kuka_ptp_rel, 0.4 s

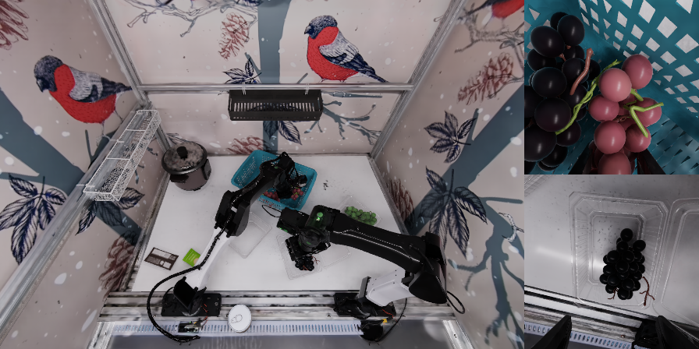R joints 61 85 74 -76 6 43, 141 -84 151, 11 0 -99, 30 -95 3, 69. L joints -35 152 139 -57 12 40, 461 -67 29, 18 -36 -92, -97 -23 -10, 33. Camera -126 53 880, 64 0 -77, 0 -100 0

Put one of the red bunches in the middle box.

R: PTP_REL {A1 0.24, A2 0.04, A3 0.08, A4 -0.08, A5 -0.07, A6 0.24}
R: GRIP(70.3)
L: PTP_REL {A1 -0.05, A2 -3.88, A3 -0.22, A4 2.42, A5 0.28, A6 -0.22}
L: GRIP(27.6)
